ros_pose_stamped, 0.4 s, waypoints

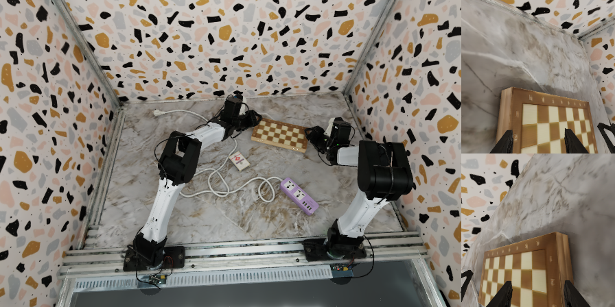R 449 -314 64, 82 22 -53, -28 -65 -70, 50. L 537 -90 75, 51 -70 -49, -24 -67 70, 47. Camera -155 40 879, 54 -1 -84, -5 -100 -2
right_pose: {position: {x: 0.4490, y: -0.3138, z: 0.0640}, orientation: {x: -0.819, y: 0.308, z: -0.395, w: 0.281}}
right_gripper: {position: 0.0502}
left_pose: {position: {x: 0.5373, y: -0.0902, z: 0.0752}, orientation: {x: 0.863, y: -0.001, z: 0.297, w: 0.408}}
left_gripper: {position: 0.0471}

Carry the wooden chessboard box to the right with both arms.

right_pose: {position: {x: 0.4498, y: -0.3122, z: 0.0434}, orientation: {x: -0.816, y: 0.305, z: -0.402, w: 0.282}}
right_gripper: {position: 0.0491}
left_pose: {position: {x: 0.5328, y: -0.0884, z: 0.0445}, orientation: {x: 0.861, y: 0.003, z: 0.301, w: 0.410}}
left_gripper: {position: 0.0461}
